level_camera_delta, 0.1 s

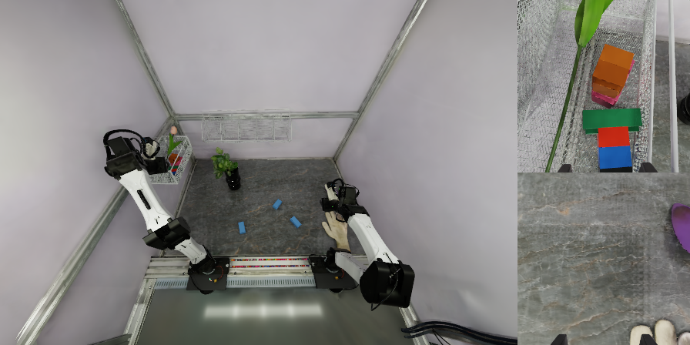R 369 760 408, -6 78 62, 100 0 10, 47. L -438 508 457, -8 72 69, 99 -3 15, 43. Camera 900, 0 78 63, 100 0 0

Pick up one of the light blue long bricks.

R500500500500500500501 L515464479518499504499
